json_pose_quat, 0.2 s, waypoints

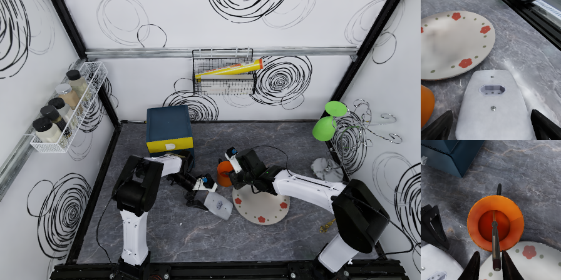R 343 -32 115, 53 35 -77, 55 -84 -1, 26. L 267 65 58, -33 -75 -57, -91 40 0, 93. Camera -119 74 886, 64 -1 -77, -1 -100 1
{"right": {"position": [0.343, -0.032, 0.115], "rotation": [0.099, -0.902, -0.267, -0.326], "gripper": 0.026}, "left": {"position": [0.267, 0.065, 0.058], "rotation": [0.388, 0.483, -0.742, 0.255], "gripper": 0.093}}

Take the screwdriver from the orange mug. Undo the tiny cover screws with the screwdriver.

{"right": {"position": [0.348, -0.033, 0.102], "rotation": [0.096, -0.900, -0.272, -0.328]}, "left": {"position": [0.265, 0.064, 0.055], "rotation": [0.393, 0.487, -0.737, 0.256]}}
